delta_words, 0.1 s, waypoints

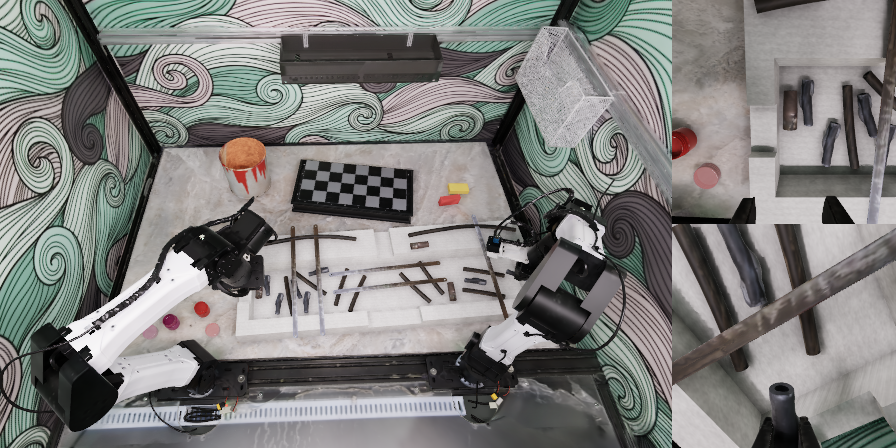R 461 835 407, -6 100 5, 43 -2 90, 12. L -191 762 356, -2 96 28, 100 0 8, 36. Camera 918, 1 83 55, 100 -1 0

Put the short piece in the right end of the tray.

R right 1 down 37 away 1 tipnear 1 tipleft 1 close 12 L near 1 tipaway 0
